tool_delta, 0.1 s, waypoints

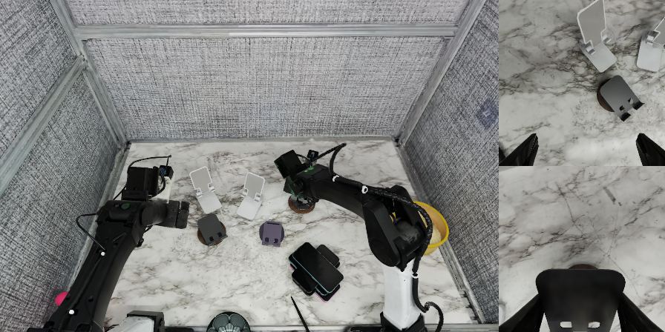R 180 801 584, 24 78 58, 93 0 -38, 67. L -222 698 429, 9 83 55, 99 0 -17, 91. Camera 896, 0 77 64, 100 1 0

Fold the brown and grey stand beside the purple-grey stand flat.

R469512509497473496486 L501500500500501500501
